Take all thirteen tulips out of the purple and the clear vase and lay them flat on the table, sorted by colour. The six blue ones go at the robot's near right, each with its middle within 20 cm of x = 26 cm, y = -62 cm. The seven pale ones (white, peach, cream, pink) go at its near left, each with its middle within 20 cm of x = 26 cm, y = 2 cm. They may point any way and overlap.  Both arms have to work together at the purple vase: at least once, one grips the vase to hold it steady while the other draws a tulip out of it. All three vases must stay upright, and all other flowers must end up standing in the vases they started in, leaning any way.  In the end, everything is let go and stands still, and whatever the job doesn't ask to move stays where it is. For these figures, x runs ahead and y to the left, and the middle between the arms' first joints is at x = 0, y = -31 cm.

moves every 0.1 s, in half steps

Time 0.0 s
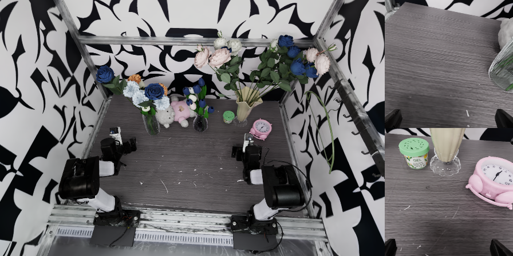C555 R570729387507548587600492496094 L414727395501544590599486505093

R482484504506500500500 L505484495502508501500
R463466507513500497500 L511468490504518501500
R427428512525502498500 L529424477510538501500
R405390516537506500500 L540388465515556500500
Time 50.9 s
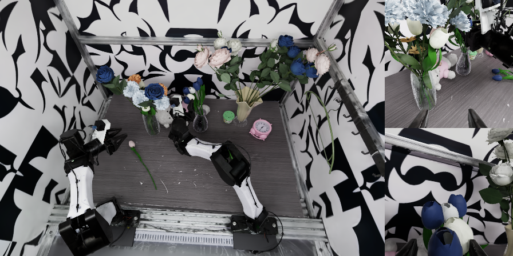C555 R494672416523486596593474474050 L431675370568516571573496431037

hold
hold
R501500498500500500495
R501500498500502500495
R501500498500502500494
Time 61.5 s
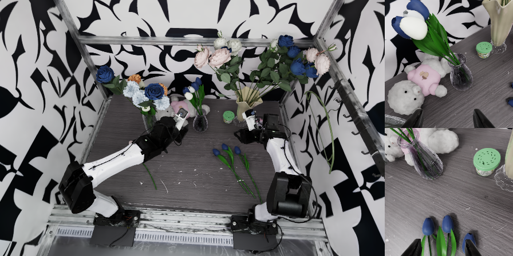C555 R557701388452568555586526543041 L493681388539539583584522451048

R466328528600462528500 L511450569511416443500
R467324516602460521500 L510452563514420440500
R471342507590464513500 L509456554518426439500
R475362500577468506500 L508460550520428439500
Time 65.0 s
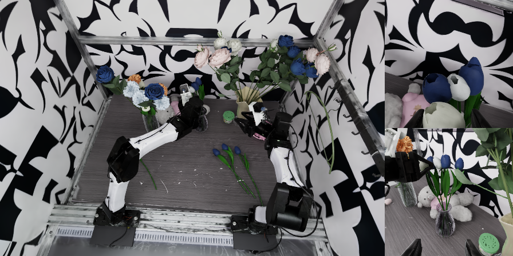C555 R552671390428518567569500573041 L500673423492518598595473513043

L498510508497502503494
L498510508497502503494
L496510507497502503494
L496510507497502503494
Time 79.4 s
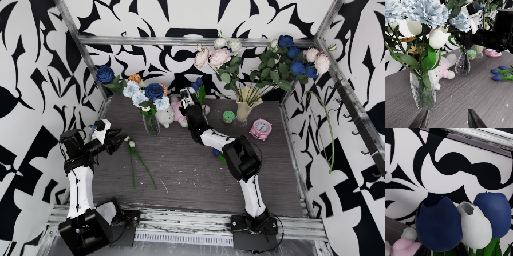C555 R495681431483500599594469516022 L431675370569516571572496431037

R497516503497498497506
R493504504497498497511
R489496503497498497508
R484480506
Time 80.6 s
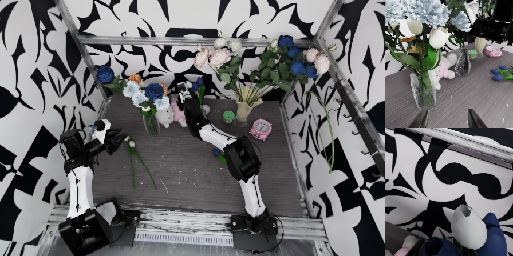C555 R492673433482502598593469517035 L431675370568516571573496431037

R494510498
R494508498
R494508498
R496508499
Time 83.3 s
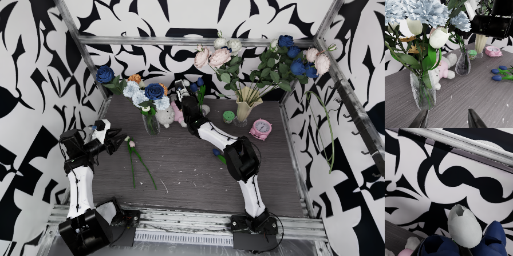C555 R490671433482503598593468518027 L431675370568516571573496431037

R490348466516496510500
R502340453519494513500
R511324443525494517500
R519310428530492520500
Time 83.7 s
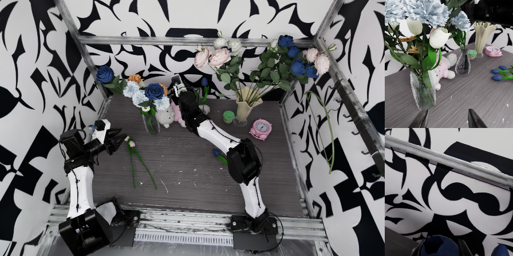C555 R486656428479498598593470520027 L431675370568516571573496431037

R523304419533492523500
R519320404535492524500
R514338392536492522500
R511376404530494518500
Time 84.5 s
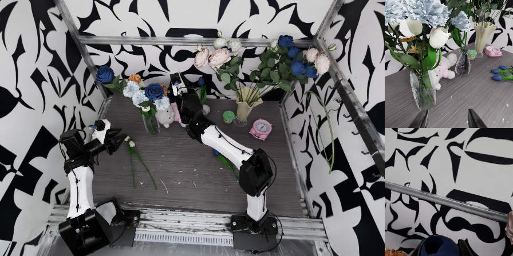C555 R484631410472479594594476523027 L431675370568516571573496431037

R528450480511504507500
R530448481510504509500
R528450480510502509500
R525454482509502506500
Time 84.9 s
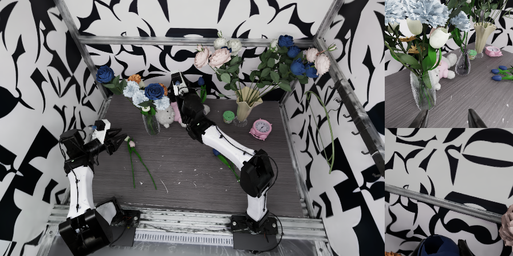C555 R486628409473476593595477522027 L431675370568516571573496431037

R518466488507502506500
R507484496
R499504502
R497512505
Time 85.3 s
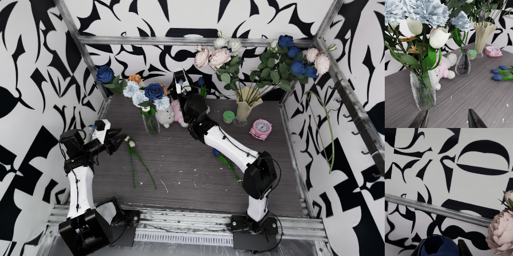C555 R488623407474472593596480520027 L431675370568516571573496431037

R495512505
R495512505
R495512505
R497512505
R497510505
R495510505
R495510505
R495508505
R497508505
R497506503
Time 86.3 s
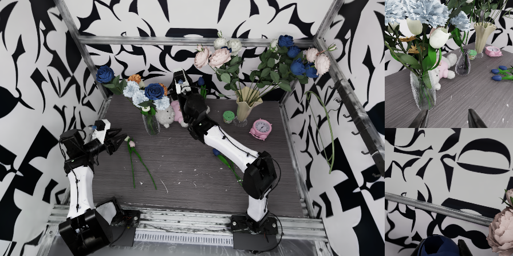C555 R488624407474473593596479520027 L431675370568516571573496431037

R497504503
hold
hold
hold
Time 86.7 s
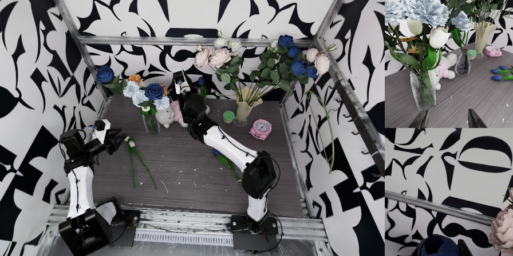C555 R487625408474474593596479520027 L431675370568516571573496431037

R501496498
R501494498
R501494498
R501496498
R501496498
R501496498
R509506490494498492490
R515516481490498485490
R529548462474494466490
R544572441463490453490
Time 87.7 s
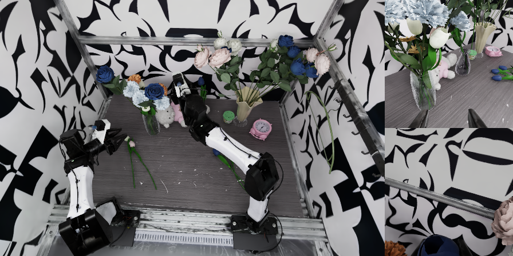C555 R488631406471485595593471524026 L431675370568516571573496431037

R555598432452486446490
R555622434447484443490
R549660440439482442490
R544692443433480441490
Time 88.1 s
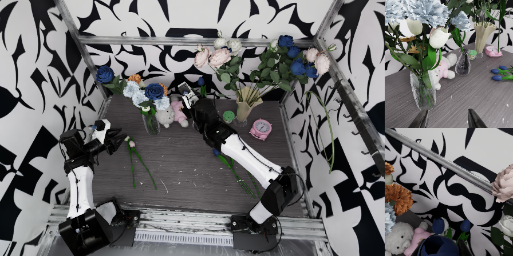C555 R497646397465515593582456538026 L431675370568516571573496431037

R544708441428480444490
R550702435428480450490
R557688426428482458490
R560676421429482465490
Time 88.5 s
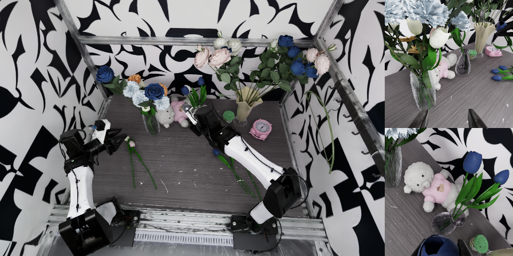C555 R503673391467551579568454558026 L431675370568516571573496431037

R564668415427486470490
R564666413426488474490
R565668410423490480490
R566674408418492481490
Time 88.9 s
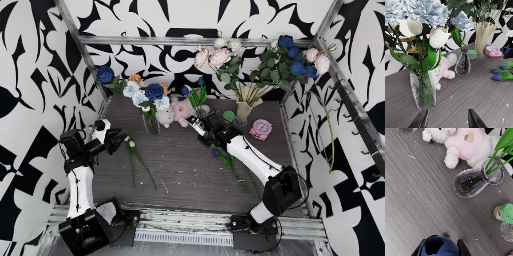C555 R514699380474581553560471575026 L431675370568516571573496431037

R567678404416496482490
R564672399415498486490
R551656410432500490490
R536642427447500496490
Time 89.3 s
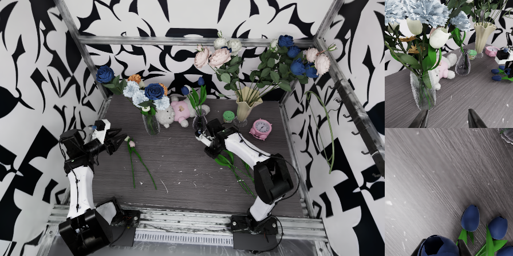C555 R524725370482596520560495580026 L431675370568516571573496431037

R516616446469498500490
R504592468482496504490
R498560485495496505490
R496540493498498506490
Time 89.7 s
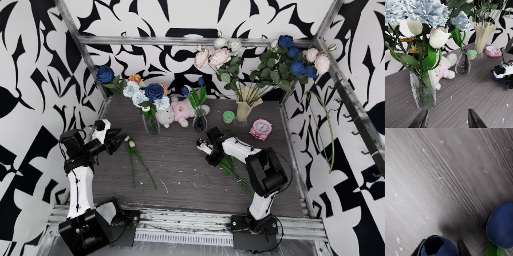C555 R525739366483598511559501580026 L431675370568516571573496431037

R498524491497498503514
R500518485495498503512
R503514482493498502508
R504514478491498502500
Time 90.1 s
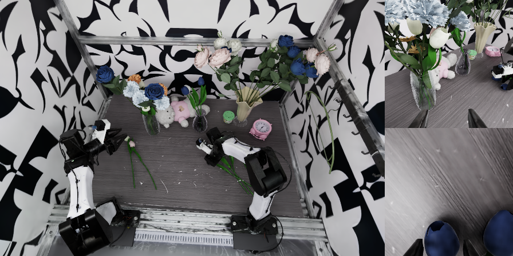C555 R524740368481597513559500580038 L431675370568516571573496431037

R506516477490498499500
R507516475490498499500
R508514477490500499500
R507510483492500500500
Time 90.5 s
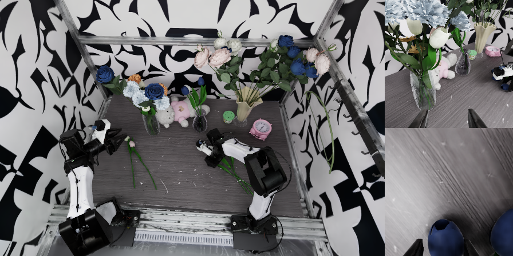C555 R525741366481598511559502581038 L431675370568516571573496431038

R504504491
R502502494
R501500496
hold
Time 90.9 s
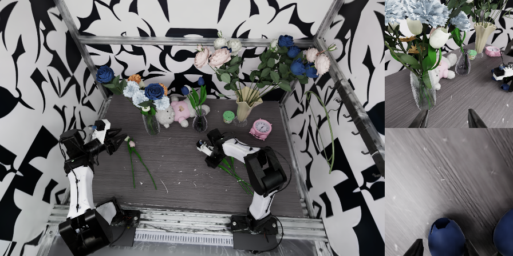C555 R525741365481598510559504581038 L431675370568516571573496431038

hold
hold
hold
hold
R500484500
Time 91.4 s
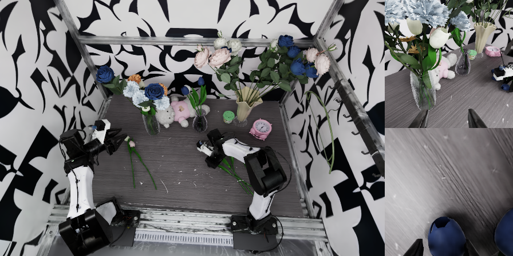C555 R525741365481598509559504581038 L431675370568516571573496431038

R502468501
R497434510510500501500
R489398526520500501500
R467368564545502503500
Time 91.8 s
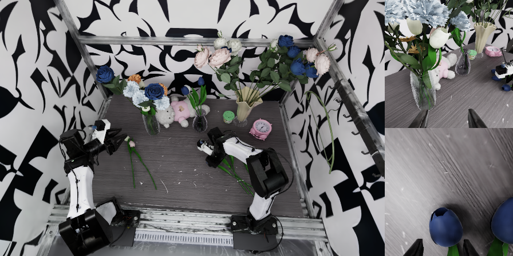C555 R525735365482598510559503581038 L431675370568516571573496431038

R451358593564504502500
R437362605574510503500
R434364617580518504500
R435358628584528512500
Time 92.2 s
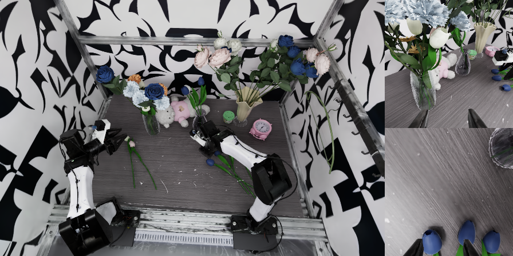C555 R517722375481592533558483580038 L431675370568516571573496431038

R436346634586534519500
R436336634585540529511
R436332632586542535511
R438334624582546542507
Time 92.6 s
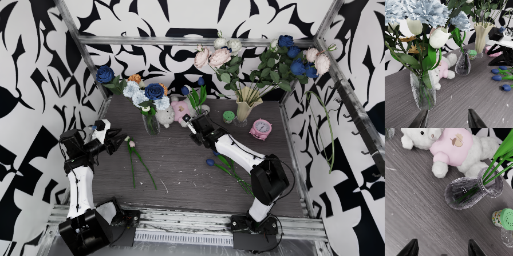C555 R506702393481570569570460559048 L431675370568516571573496431038

R440336617579548546500
R441330606577548551500
R442320601579548554500
R456336579570540549500
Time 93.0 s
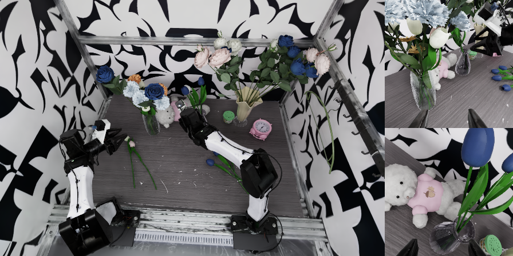C555 R495686408486543589584458534049 L431675370568516571573496431038

R470354560561534545500
R491390535543526534500
R499414520530520527500
R504432509521514522500
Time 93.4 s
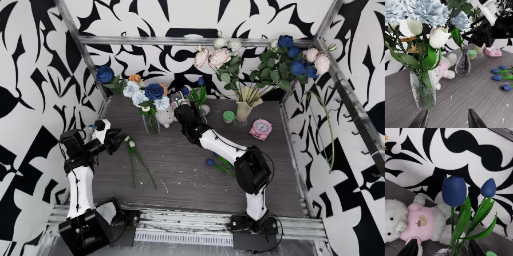C555 R493677414491528596590462520049 L431675370568516571573496431038

R500442506518510519500
R498448506516508517500
R499450504516508517500
R499456504514506516500
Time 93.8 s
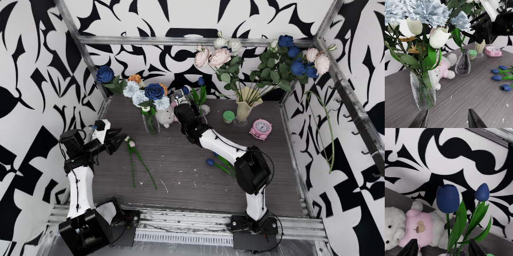C555 R493674414492524597592464517049 L431675370568516571573496431038

R499468502510504511500
R499482502505502505500
R500490500
hold
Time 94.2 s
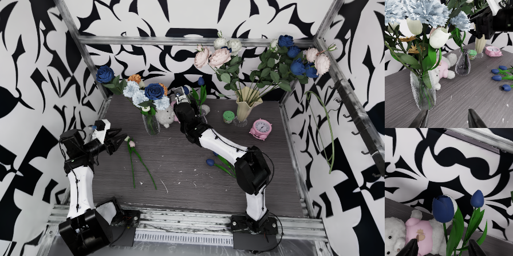C555 R493669415493519598594468513049 L431675370568516571573496431038

R499504498
R499506498
R501506498
R500506500
R500506500
R500504500
R500504500
R500506500
R500506500
R499510512
R497514526
R496520553
R493524573
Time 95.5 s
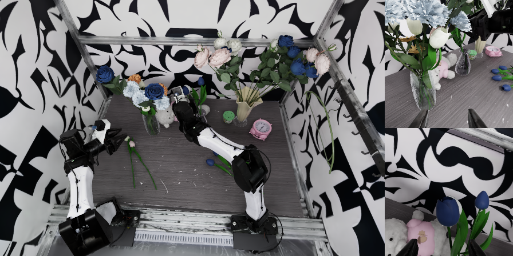C555 R491670417492520598594468514049 L431675370568516571573496431038

R499522581
R499518576
R497510557
R495504542
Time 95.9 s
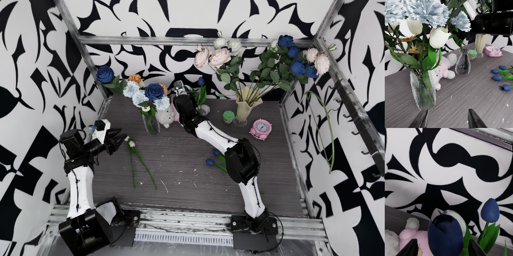C555 R491674430494520598594469512049 L431675370568516571573496431038

R496504524501496498495
R498502514501496498495
R500504508499498498494
R502504509499498498494
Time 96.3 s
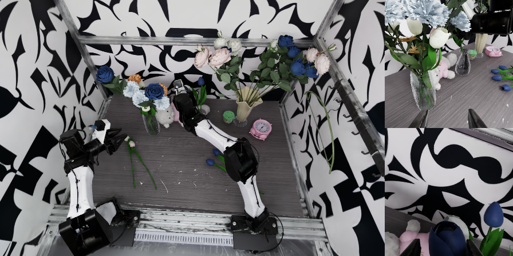C555 R490674431492520598594469514042 L431675370568516571573496431038

R502504509501500498494
R502504509501500498494
R502504507501500498494
R503500505501500498494
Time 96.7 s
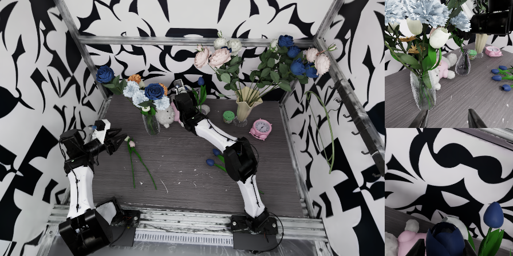C555 R491675432493520598594468513034 L431675370568516571573496431038

R499500502501498498494
R498498499500498500494
R496498499500498500494
R496498499500500500494
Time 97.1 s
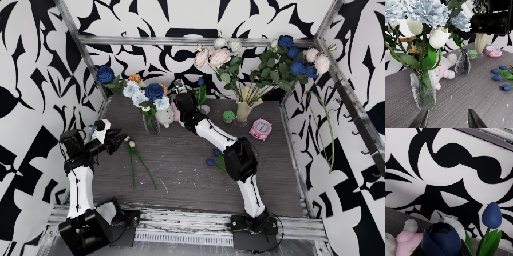C555 R491675432493520598594468513027 L431675370568516571573496431038

R496500499500500500495
R498500499500500500495
R496484499500500500507
R494470498
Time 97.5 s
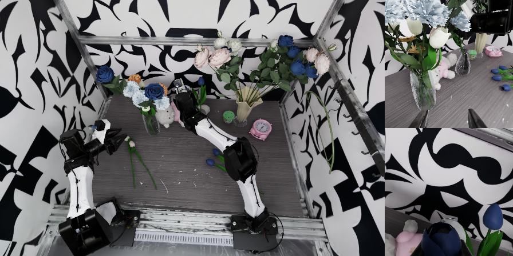C555 R491674433493520598594467513027 L431675370568516571573496431038

R489434493503498503500
R487408488505498503500
R486390476507498504500
R486386465509496504500
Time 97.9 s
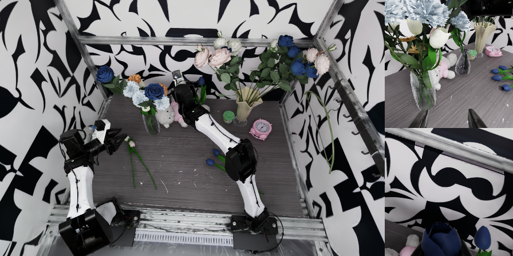C555 R489658432491514599595471513027 L431675370568516571573496431038

R493398455509494504500
R504396447513496506500
R512378433518494509500
R514350417527492515500
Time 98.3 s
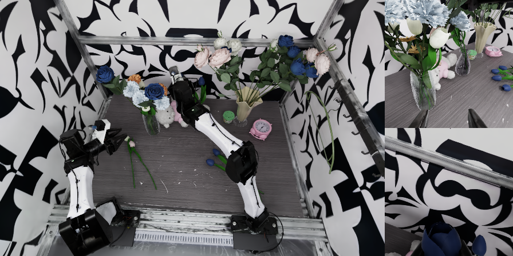C555 R487648427487510599594471515027 L431675370568516571573496431038

R512348398530492518500
R506362390532492519500
R500396405527494515500
R501426426519498513500
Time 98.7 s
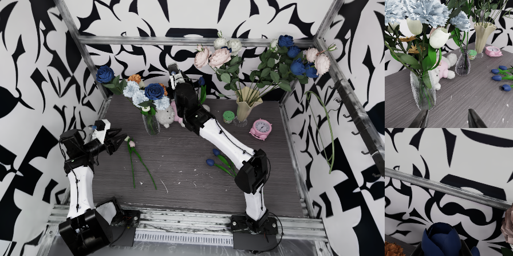C555 R485631414481497598595475518027 L431675370568516571573496431038

R511454457512502509500
R519472476507504506500
R523476483505506503500
R523474483505504503500
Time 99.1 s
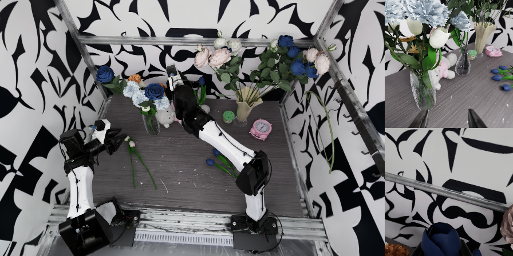C555 R484628410480493598596477518027 L431675370568516571573496431038

R523474483505504503500
R523474483505504505500
R521474485505504505500
R515476490505504505500
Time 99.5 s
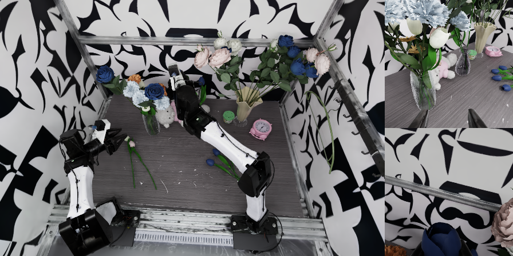C555 R486625409482491598596478516027 L431675370568516571573496431038

R505490495
R498504499
R495512503
R493512502
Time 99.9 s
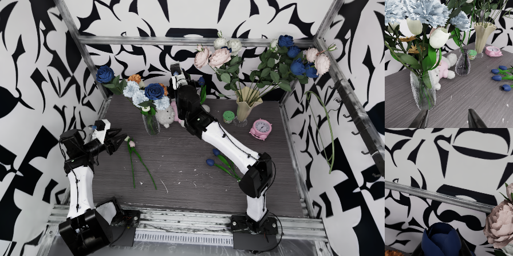C555 R488624408483489598597479515027 L431675370568516571573496431038

R493510502
R493508502
R495508503
R495508503
R497508503
R497508503
R497508503
R513520497492498492490
R529532491483496485490
R570564477465494474490
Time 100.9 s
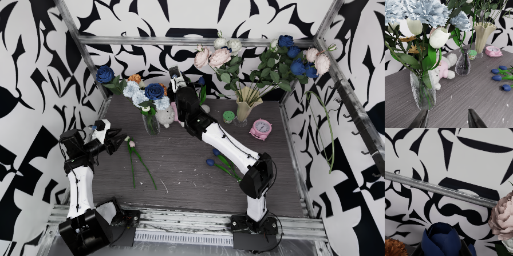C555 R487628408482494598596476516026 L431675370568516571573496431038

R609576463454494469490
R635588457448496470490
R633602457445496473490
R615630462439496474490
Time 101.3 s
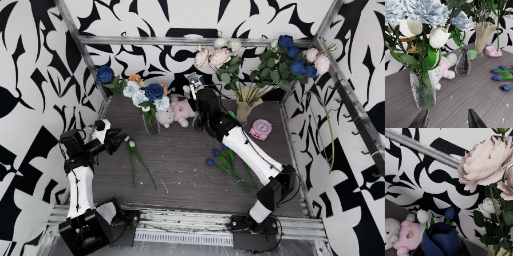C555 R509642403484523596590463524026 L431675370568516571573496431038

R602654465433496472490
R598666464430498473490
R602664459430500475490
R605652453431502480490
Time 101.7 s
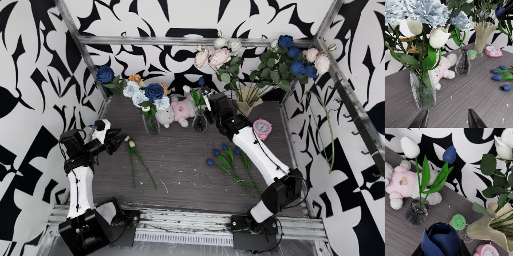C555 R523665401490553584585460535026 L431675370568516571573496431038

R606640451434502483490
R604638449433504488490
R603642446432506490490
R601644446431508496490
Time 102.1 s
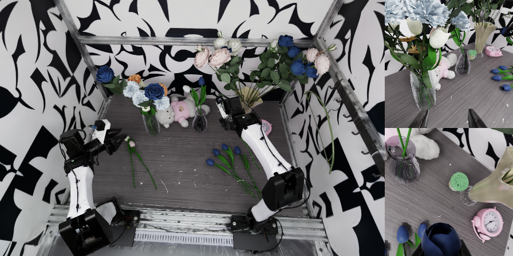C555 R544688395500579561585467542026 L431675370568516571573496431038

R601650446428510500490
R606652443428514506490
R607648441429518510490
R607640439431522517490
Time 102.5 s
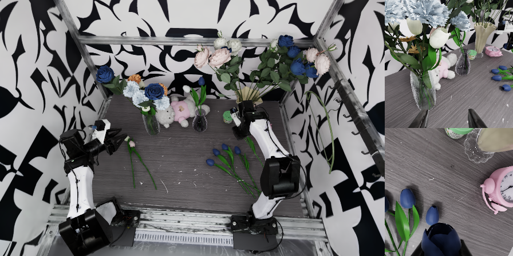C555 R564711390505595530590482540026 L431675370568516571573496431038

R602632442437526521490
R575626450451520520490
R548618459464514517490
R516602471480506513490
